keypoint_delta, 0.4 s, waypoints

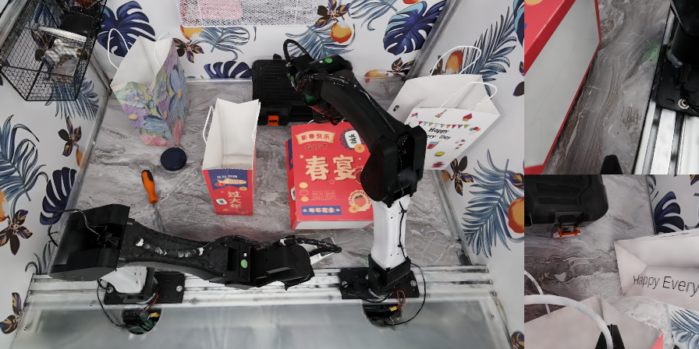R 224 640 558, 57 75 33, 82 -54 -18, 1. L 118 729 197, 68 64 36, 33 17 -93, 0. Camera 837, 0 87 50, 100 0 0

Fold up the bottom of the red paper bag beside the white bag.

R501511500508499488500503491 L500500500500499501500499501
